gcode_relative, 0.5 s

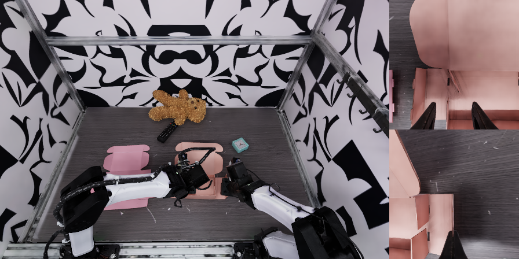R 248 -205 43, 47 16 -87, -3 -98 -20, 1. L 254 -21 75, 53 -1 -85, -3 -100 0, 46. Camera -120 -52 878, 63 -2 -78, -1 -100 1

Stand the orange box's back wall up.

T1 G91 G1 X0.0 Y0.0 Z0.0 A0.0 B0.0 C0.0 S0.0
T2 G91 G1 X9.1 Y0.1 Z-17.0 A0.1 B-0.1 C0.0 S46.1
